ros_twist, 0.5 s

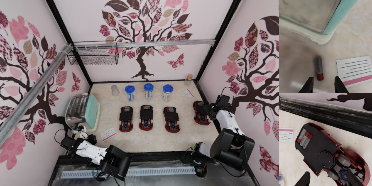R 271 -457 131, 50 -28 -82, -85 -33 -40, 55. L 137 396 62, 62 4 -79, 37 -90 24, 34. Camera -150 49 860, 65 0 -76, -3 -100 -3

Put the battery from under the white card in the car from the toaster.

right_twist: {linear: {x: 0.000, y: 0.000, z: 0.000}, angular: {x: 0.00, y: 0.00, z: 0.00}}
right_gripper: {position: 0.055}
left_twist: {linear: {x: 0.000, y: 0.000, z: -0.001}, angular: {x: -0.01, y: 0.01, z: 0.00}}
left_gripper: {position: 0.033}
